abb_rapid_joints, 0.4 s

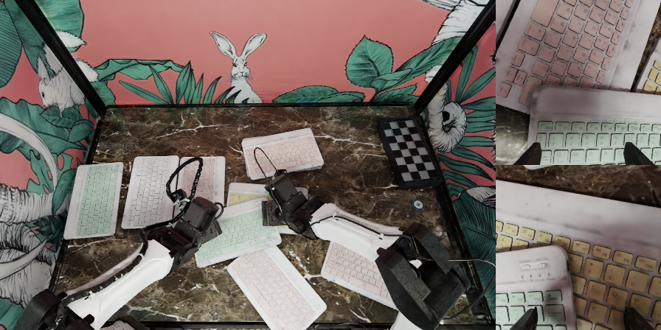R joints 40 110 64 -19 2 32, 335 -34 28, 36 24 -90, 14 -97 -21, 66. L joints -31 82 41 -23 -13 -54, 282 172 59, 47 -3 -88, 37 -90 23, 66. Camera 38 31 865, 48 2 -88, 0 -100 -2
T_ROB_R: MoveAbsJ [40.4,109.6,64.4,-18.8,2.0,32.5], vmax, fine, tool0;
T_ROB_R: g_MoveTo 66.0;
T_ROB_L: MoveAbsJ [-30.6,82.4,40.6,-22.5,-13.4,-53.9], vmax, fine, tool0;
T_ROB_L: g_MoveTo 65.6;

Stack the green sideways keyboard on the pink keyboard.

T_ROB_R: MoveAbsJ [43.7,105.9,63.2,-17.4,4.2,36.0], vmax, fine, tool0;
T_ROB_R: g_MoveTo 65.5;
T_ROB_L: MoveAbsJ [-31.1,77.4,35.6,-21.8,-15.6,-56.0], vmax, fine, tool0;
